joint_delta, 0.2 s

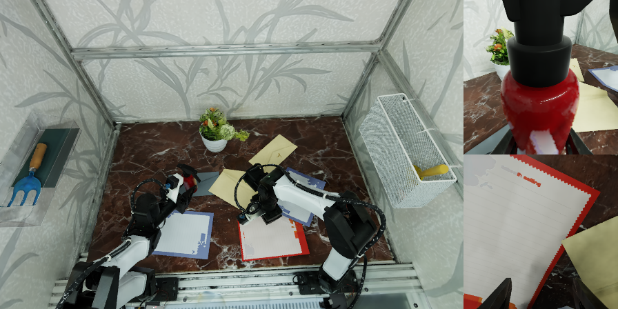R joints 39 100 68 -59 -3 -78, 229 -108 50, -5 3 -100, 89 45 -3, 62. L joints -11 68 14 43 25 6, 312 162 153, 78 -61 -17, -62 -79 -2, 44. Camera -110 21 968, 55 -2 -83, -4 -100 -1

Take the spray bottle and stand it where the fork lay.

R492512448572532491500 L498460481494366464484
